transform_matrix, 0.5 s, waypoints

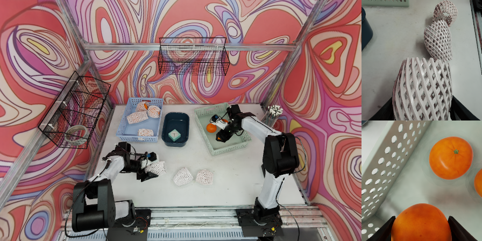R 412 -180 76, 23 29 -93, 73 -68 -3, 65. L 204 193 84, 12 -77 -63, -98 -21 7, 68. Camera -130 63 885, 63 0 -77, -1 -100 0
right matrix: 0.640 0.733 0.229 0.412 0.673 -0.679 0.294 -0.180 0.371 -0.034 -0.928 0.076; gripper: 0.065
left matrix: 0.184 -0.976 0.119 0.204 -0.606 -0.208 -0.768 0.193 0.774 0.069 -0.630 0.084; gripper: 0.068

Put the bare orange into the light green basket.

right matrix: 0.649 0.722 0.240 0.419 0.671 -0.691 0.268 -0.182 0.360 -0.013 -0.933 0.050; gripper: 0.060
left matrix: 0.162 -0.978 0.130 0.203 -0.630 -0.204 -0.749 0.196 0.759 0.039 -0.650 0.041; gripper: 0.058
